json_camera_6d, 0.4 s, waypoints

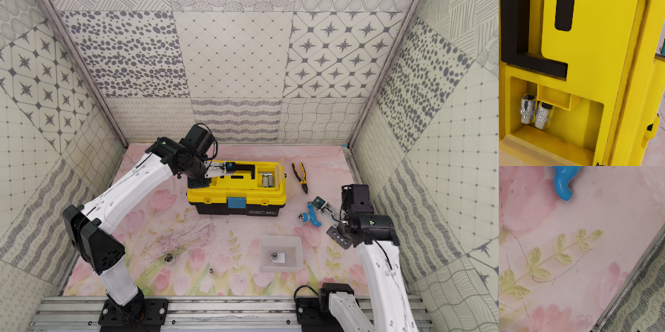R 288 191 728, 20 26 95, 67 -74 6, 54. L -144 39 798, 15 28 95, 9 95 -29, 19. Camera 873, 0 -65 -76
{"right": {"position": [0.288, 0.191, 0.728], "rotation": [-0.712, -0.625, 0.320, 0.674, -0.736, 0.059], "gripper": 0.054}, "left": {"position": [-0.144, 0.039, 0.798], "rotation": [0.985, -0.131, -0.115, 0.093, 0.952, -0.291], "gripper": 0.019}}

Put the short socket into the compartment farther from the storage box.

{"right": {"position": [0.288, 0.190, 0.728], "rotation": [-0.713, -0.623, 0.321, 0.672, -0.738, 0.058], "gripper": 0.054}, "left": {"position": [-0.154, 0.027, 0.827], "rotation": [0.998, 0.003, 0.069, 0.019, 0.947, -0.322], "gripper": 0.000}}
